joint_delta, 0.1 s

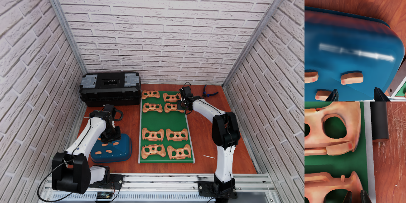R joints 22 124 95 -33 11 15, 502 -142 63, 50 0 -86, 4 -100 3, 12. L joints -3 74 55 -72 7 -22, 192 272 109, -3 -12 -99, 33 -94 10, 41. Camera -110 72 900, 60 1 -80, 6 -100 4

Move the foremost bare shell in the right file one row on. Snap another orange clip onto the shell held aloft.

R501500500500501500488 L497497498503490496499
